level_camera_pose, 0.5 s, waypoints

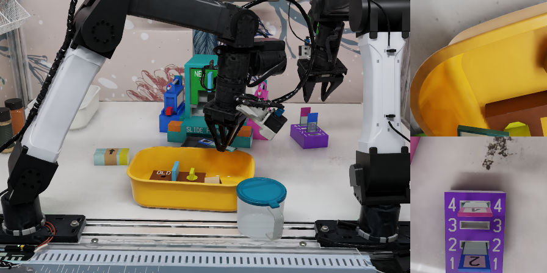R 269 342 1114, -5 96 26, 98 0 20, 42. L 39 369 884, -9 99 7, -43 2 -90, 25. Camera 467, 0 37 93, 100 0 0
R567585528495596526598500520042 L510592471491599507457502410025

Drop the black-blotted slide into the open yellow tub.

L509598463490599507452501413020
